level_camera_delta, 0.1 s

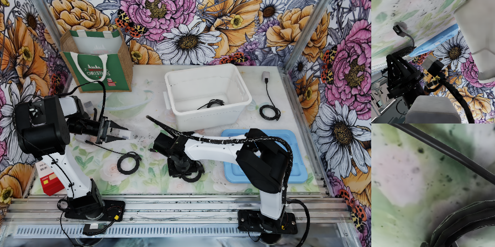R 3 829 320, -2 100 5, 99 1 16, 16. L -219 728 433, 94 34 0, 19 -51 84, 34. Camera 844, 2 83 55, 100 -2 0

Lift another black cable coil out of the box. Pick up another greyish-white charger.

R509497495498499497484 L500500500500500500466
